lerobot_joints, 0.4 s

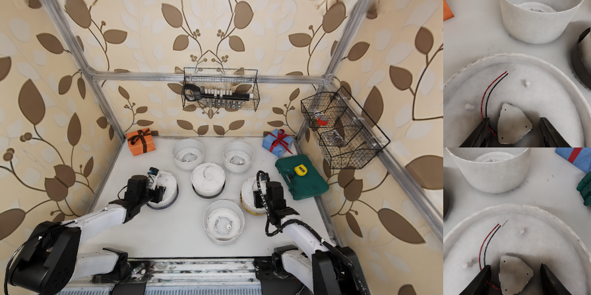R joints 9 61 19 2 2 1, 293 -263 81, 75 9 -66, 12 -99 1, 54. L joints -15 74 26 7 0 1, 325 218 80, 72 -20 -66, -27 -96 0, 54. Camera -117 -52 863, 66 -3 -75, -3 -100 2
{"right_j1.pos": 8.9, "right_j2.pos": 61.2, "right_j3.pos": 18.7, "right_j4.pos": 1.5, "right_j5.pos": 2.2, "right_j6.pos": 0.9, "right_grip.pos": 57, "left_j1.pos": -14.6, "left_j2.pos": 74.1, "left_j3.pos": 25.5, "left_j4.pos": 7.3, "left_j5.pos": 0.4, "left_j6.pos": 0.6, "left_grip.pos": 58}

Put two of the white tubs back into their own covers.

{"right_j1.pos": 8.9, "right_j2.pos": 61.3, "right_j3.pos": 18.7, "right_j4.pos": 1.6, "right_j5.pos": 2.2, "right_j6.pos": 1.1, "right_grip.pos": 21, "left_j1.pos": -14.6, "left_j2.pos": 74.1, "left_j3.pos": 25.5, "left_j4.pos": 7.5, "left_j5.pos": 0.3, "left_j6.pos": 0.7, "left_grip.pos": 21}
